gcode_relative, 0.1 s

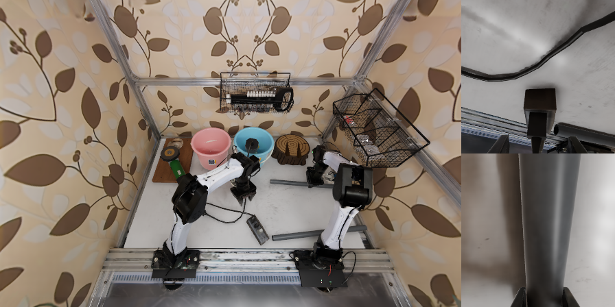R 363 -368 24, -4 1 -100, -99 9 4, 25. L 223 1 108, -28 -15 -95, 49 -87 -1, 46. Camera -126 64 888, 63 1 -77, 0 -100 -1

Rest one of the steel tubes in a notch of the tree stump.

T1 G91 G1 X1.9 Y5.7 Z21.1 A-0.9 B-0.5 C2.9 S0.0
T2 G91 G1 X0.0 Y0.0 Z0.0 A0.0 B0.0 C0.0 S46.3
